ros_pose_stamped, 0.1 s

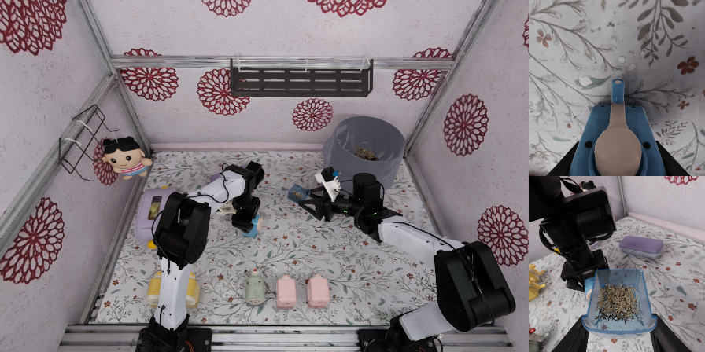R 358 -69 192, 42 86 -31, 84 -49 -23, 55. L 355 115 51, -2 -9 -100, 97 -26 0, 57. Camera -131 59 879, 65 0 -76, 0 -100 0
right_pose: {position: {x: 0.3581, y: -0.0690, z: 0.1919}, orientation: {x: -0.733, y: -0.342, z: -0.457, w: 0.370}}
right_gripper: {position: 0.0552}
left_pose: {position: {x: 0.3546, y: 0.1147, z: 0.0509}, orientation: {x: 0.792, y: 0.609, z: -0.036, w: 0.027}}
left_gripper: {position: 0.0571}

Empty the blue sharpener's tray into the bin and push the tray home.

right_pose: {position: {x: 0.3676, y: -0.0966, z: 0.2548}, orientation: {x: -0.766, y: -0.274, z: -0.428, w: 0.394}}
right_gripper: {position: 0.0531}
left_pose: {position: {x: 0.3547, y: 0.1148, z: 0.0406}, orientation: {x: 0.791, y: 0.610, z: -0.037, w: 0.024}}
left_gripper: {position: 0.0466}
